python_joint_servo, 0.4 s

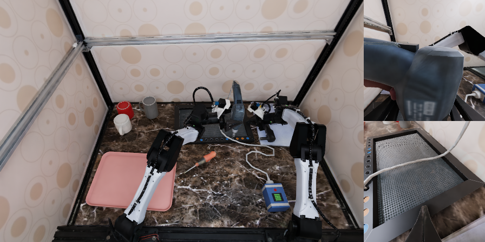R joints -8 149 122 -42 -51 -64, 568 -248 33, 32 74 -59, 91 -40 -1, 0. L joints -32 149 109 54 57 -9, 466 -144 199, 1 -99 14, -100 -2 -6, 76. Camera -143 84 877, 65 3 -76, 2 -100 -3
right.servo_j([-0.136, 2.602, 2.131, -0.733, -0.886, -1.111])
right.gripper.move(0.000)
left.servo_j([-0.550, 2.595, 1.909, 0.936, 1.002, -0.151])
left.gripper.move(0.076)

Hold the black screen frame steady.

right.servo_j([-0.134, 2.610, 2.120, -0.739, -0.853, -1.112])
left.servo_j([-0.573, 2.630, 1.987, 0.880, 0.988, -0.147])
left.gripper.move(0.036)
